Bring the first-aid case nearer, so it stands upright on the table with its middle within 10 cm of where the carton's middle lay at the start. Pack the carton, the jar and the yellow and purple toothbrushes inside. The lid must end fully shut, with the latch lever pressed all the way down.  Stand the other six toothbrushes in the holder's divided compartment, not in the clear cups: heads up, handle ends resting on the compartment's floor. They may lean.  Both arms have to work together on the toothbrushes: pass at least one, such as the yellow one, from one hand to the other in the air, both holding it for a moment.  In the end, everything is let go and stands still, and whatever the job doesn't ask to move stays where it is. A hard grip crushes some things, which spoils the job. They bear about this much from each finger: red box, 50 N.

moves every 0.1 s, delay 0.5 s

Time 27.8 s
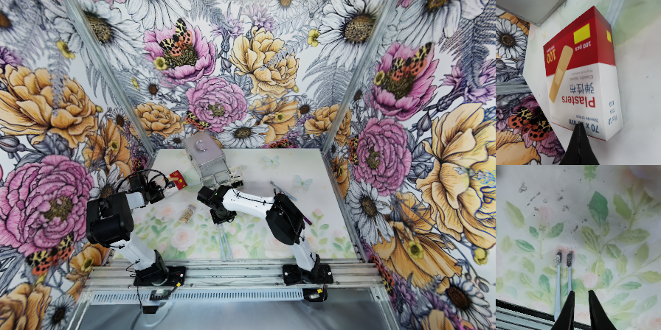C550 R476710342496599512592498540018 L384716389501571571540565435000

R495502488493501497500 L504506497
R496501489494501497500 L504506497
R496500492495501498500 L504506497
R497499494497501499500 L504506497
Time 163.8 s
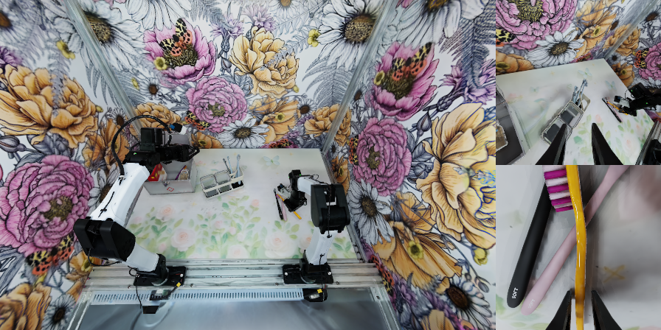C550 R561728365500600499581501559024 L446644392562546563578462451029

L499505502
L499505502
L500505502
L500505502
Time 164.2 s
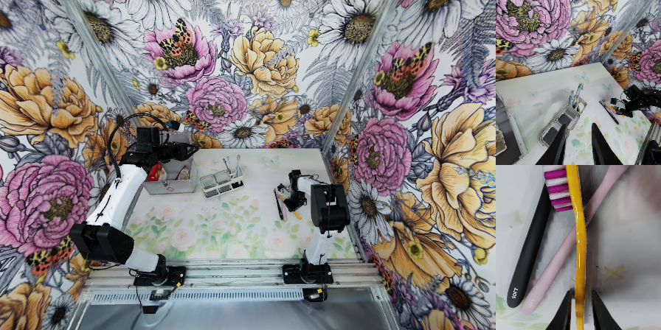C550 R561728365500600499581501559024 L447640391563543564577462449029

L499505502
L499505502
L499504501
L500504501
L500502500
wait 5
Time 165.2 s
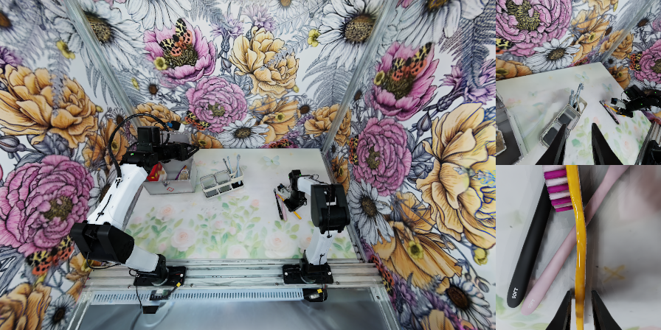C550 R561728365500600499581501559025 L447641391563543564577462449029

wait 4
R500500500500500500476 L500502500499500500512
R500500500500500500476 L500501500499500500512
R499500499499500500491 L500501500499500500507
R499500499500500500493
R499500499500500500493
R500500499500500500493
R499485499
R499470499
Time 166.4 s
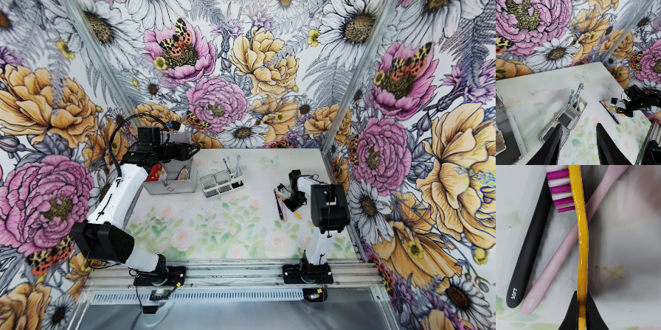C550 R561728365501600499581500559009 L447641391563544564577462449041

R499456499 L500498500
R500459503 L500498500
R493456504505501504493 L500497500
R485456501505501507493 L500497500
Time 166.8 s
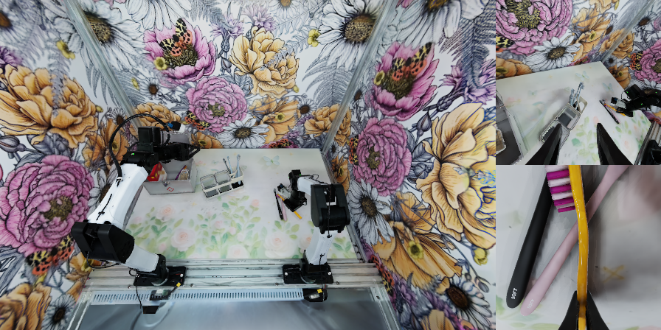C550 R561728365501600499580500559009 L447642391563544564577462450041

R479452501506501510493 L500497500
R470451503509502514493 L500498500
R464454503510502516493 L500497500
R462460502509502517493 L500497500
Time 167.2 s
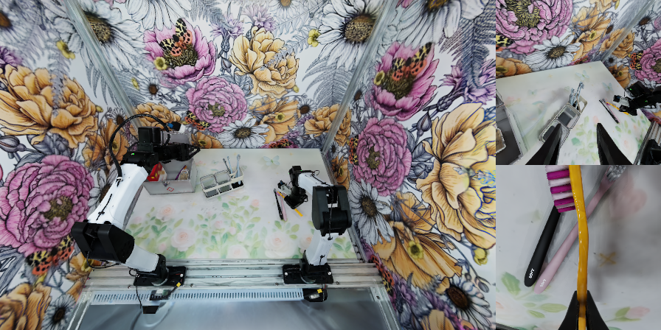C550 R561720365501600497580501560009 L447642391563545563577461450041

R460462504510503519493 L500497500
R459461506511503520493
R460460507512504519493
R458459508513503520493
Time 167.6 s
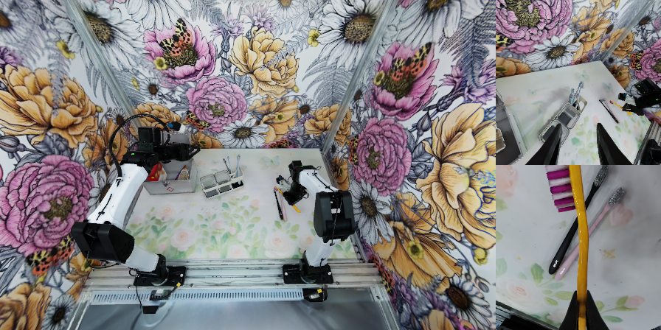C550 R555710365492600501580505560009 L447642391563545563577461450041

R457458510514503521493
R460460510514504521493
R459459510514504521493
R458460509513503521493
